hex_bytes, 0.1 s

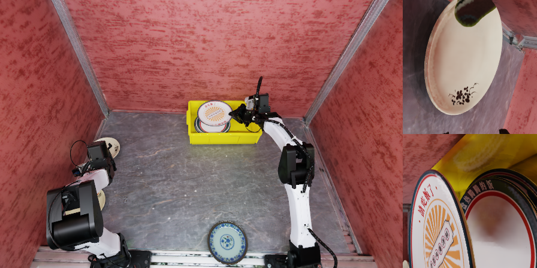R 180 746 738, -62 53 58, 61 79 -7, 5. L -389 789 500, -38 62 69, -30 -79 54, 31. Camera 883, 3 78 63, 100 -4 0

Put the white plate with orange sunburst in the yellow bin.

7F985287F82D7BE7C4FFF800800800800800800AAE
